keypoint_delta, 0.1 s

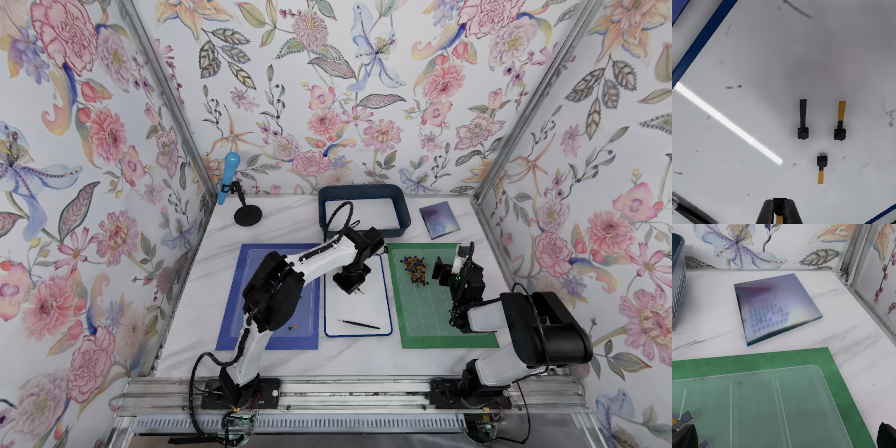R 398 783 503, 21 30 93, 98 -9 -19, 94. L 58 809 423, 3 100 3, 72 -4 69, 6. Camera 873, 1 76 64, 100 -1 0

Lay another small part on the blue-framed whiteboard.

R500500500 L513516503490501490498499494
